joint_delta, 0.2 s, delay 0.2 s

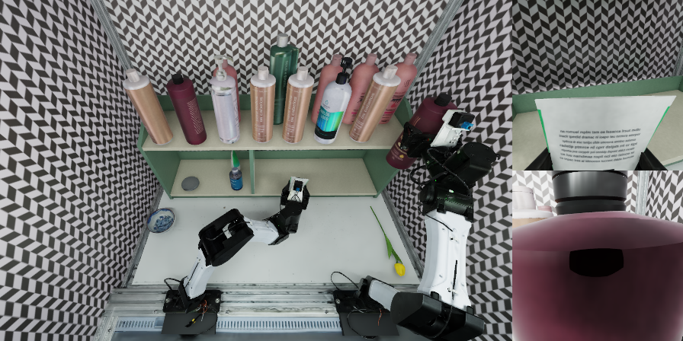R joints -25 66 78 -4 -20 2, 366 -402 506, 99 -7 11, -7 -100 1, 77. L joints -58 120 66 55 -43 1, 386 -92 190, 97 -24 -1, -24 -97 0, 60. Camera -110 65 899, 63 1 -78, 0 -100 -1

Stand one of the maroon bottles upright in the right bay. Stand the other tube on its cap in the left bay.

R561451366588549504460 L542401352558515506460
